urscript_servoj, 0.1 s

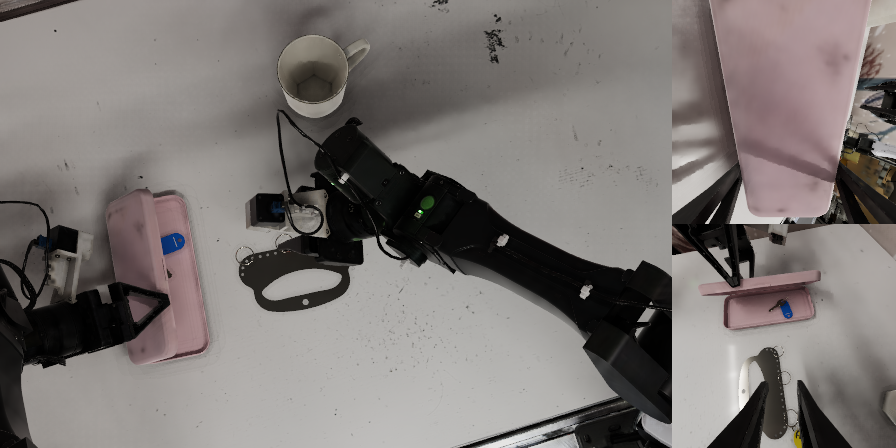R joints 37 116 81 -19 -28 -29, 355 62 101, 13 70 -71, 97 -24 -5, 32. L joints 15 112 69 -58 47 22, 321 262 66, 5 -73 -68, -5 -68 73, 90. Camera 189 55 1197, 14 -4 -99, -29 -96 0
servoj([0.6412, 2.0182, 1.4170, -0.3270, -0.4861, -0.5063]) # right
rq_move(167) # right
servoj([0.2695, 1.9522, 1.1986, -1.0119, 0.8131, 0.3817]) # left
rq_move(8) # left

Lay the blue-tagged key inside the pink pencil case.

servoj([0.6683, 1.8726, 1.2876, -0.2746, -0.3024, -0.2871]) # right
rq_move(168) # right
servoj([0.1561, 1.8363, 1.1213, -0.8230, 0.5526, 0.1810]) # left
rq_move(37) # left
